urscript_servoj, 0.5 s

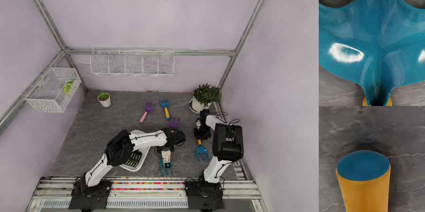R joints -6 102 60 -49 0 -6, 295 -333 21, -2 1 -100, -1 -100 -1, 22. L joints -65 133 106 -62 -11 108, 216 -89 18, 16 7 -99, -12 99 5, 21. Camera -120 -46 889, 63 -2 -78, 0 -100 2
servoj([-0.1023, 1.7882, 1.0538, -0.8500, -0.0003, -0.0988]) # right
rq_move(193) # right
servoj([-1.1425, 2.3290, 1.8530, -1.0826, -0.1933, 1.8836]) # left
rq_move(197) # left

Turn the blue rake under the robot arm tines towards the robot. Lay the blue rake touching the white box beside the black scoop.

servoj([-0.0991, 1.7882, 1.0516, -0.8403, 0.0017, -0.0915]) # right
rq_move(255) # right
servoj([-1.1362, 2.2978, 1.8144, -1.0214, -0.1812, 1.9246]) # left
rq_move(255) # left
